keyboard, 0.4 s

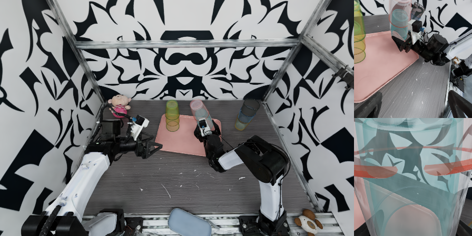R 160 692 512, -4 6 100, 91 -40 6, 78. L -91 580 335, 87 38 32, 48 -46 -75, 90. Camera 802, 0 78 62, 100 0 0

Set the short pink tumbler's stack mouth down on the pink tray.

R> d10 f16 w15 k2 e12 j11 x41 L> a15 r6 s1 i10 q5 j1
